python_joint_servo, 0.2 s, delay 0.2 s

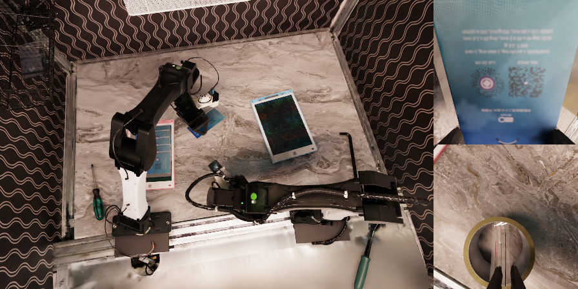R joints 84 88 57 -41 20 45, 95 9 92, 38 25 -89, 57 -82 1, 10. L joints -25 124 103 -80 22 32, 317 93 80, -33 -25 -91, -75 -52 41, 75. Camera -25 36 918, 31 -1 -95, -7 -100 -2
right.servo_j([1.466, 1.532, 0.996, -0.716, 0.355, 0.781])
right.gripper.move(0.010)
left.servo_j([-0.428, 2.172, 1.802, -1.394, 0.382, 0.566])
left.gripper.move(0.075)

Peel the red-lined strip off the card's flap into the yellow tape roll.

right.servo_j([1.466, 1.532, 0.996, -0.715, 0.357, 0.780])
right.gripper.move(0.023)
left.gripper.move(0.062)
